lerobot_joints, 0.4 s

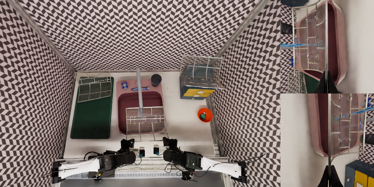R joints 78 45 41 -52 32 -30, 133 -125 176, 61 35 -71, 76 -1 65, 2. L joints -82 53 46 -45 -32 30, 127 77 187, 59 -42 -69, -76 1 -65, 2. Camera 89 27 1150, 35 0 -94, -1 -100 0
{"right_j1.pos": 77.7, "right_j2.pos": 44.9, "right_j3.pos": 41.4, "right_j4.pos": -52.2, "right_j5.pos": 32.3, "right_j6.pos": -29.6, "right_grip.pos": 2, "left_j1.pos": -81.6, "left_j2.pos": 53.5, "left_j3.pos": 45.6, "left_j4.pos": -45.1, "left_j5.pos": -31.5, "left_j6.pos": 29.7, "left_grip.pos": 2}

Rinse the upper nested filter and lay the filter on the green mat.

{"right_j1.pos": 78.5, "right_j2.pos": 58.6, "right_j3.pos": 46.1, "right_j4.pos": -40.7, "right_j5.pos": 27.7, "right_j6.pos": -35.1, "right_grip.pos": 0, "left_j1.pos": -90.0, "left_j2.pos": 41.4, "left_j3.pos": 44.0, "left_j4.pos": -63.9, "left_j5.pos": -36.0, "left_j6.pos": 13.6, "left_grip.pos": 0}
